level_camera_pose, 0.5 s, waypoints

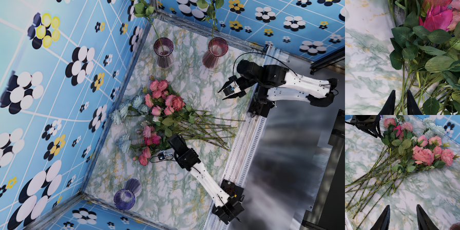R 236 976 158, -66 65 -37, -49 -1 87, 35. L 23 1104 -97, -21 97 11, -29 -16 94, 15. Camera 1210, 0 100 6, 100 0 0
R559744289434565463451499587035 L506776226479597511471484594015

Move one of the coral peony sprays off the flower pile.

R559744289434565463451499587036 L502787227479597511472483594014
